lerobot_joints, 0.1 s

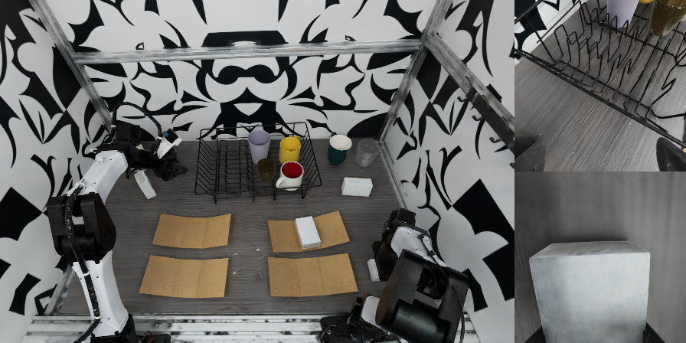R joints -33 75 33 -44 9 62, 148 -429 29, -2 -17 -98, -100 9 1, 60. L joints 0 125 109 -43 41 48, 527 193 165, 38 -65 -65, -86 -51 0, 82. Camera -101 -44 868, 62 -3 -78, -9 -100 -3
{"right_j1.pos": -32.8, "right_j2.pos": 74.7, "right_j3.pos": 32.6, "right_j4.pos": -43.6, "right_j5.pos": 8.8, "right_j6.pos": 62.2, "right_grip.pos": 63, "left_j1.pos": 0.2, "left_j2.pos": 124.6, "left_j3.pos": 108.7, "left_j4.pos": -42.8, "left_j5.pos": 41.4, "left_j6.pos": 48.3, "left_grip.pos": 86}

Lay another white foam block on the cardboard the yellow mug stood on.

{"right_j1.pos": -32.6, "right_j2.pos": 74.5, "right_j3.pos": 32.5, "right_j4.pos": -43.7, "right_j5.pos": 8.6, "right_j6.pos": 62.4, "right_grip.pos": 53, "left_j1.pos": 10.0, "left_j2.pos": 129.7, "left_j3.pos": 117.1, "left_j4.pos": -56.6, "left_j5.pos": 48.0, "left_j6.pos": 65.2, "left_grip.pos": 86}
